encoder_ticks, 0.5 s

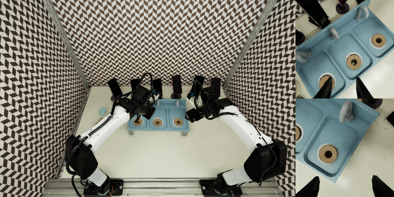R joints 15 86 75 -52 -8 -14, 342 -186 178, 39 25 -89, 51 -86 -2, 79. L joints -36 91 85 -47 1 4, 340 58 226, 47 -38 -80, -64 -77 -1, 36. Camera -117 67 892, 63 1 -78, 0 -100 -1
2214,3021,2898,1452,1954,1893,79,1641,3078,3012,1514,2063,2089,36

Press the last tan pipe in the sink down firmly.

2278,3142,3003,1348,2019,1960,80,1771,2982,2901,1566,2137,2160,36
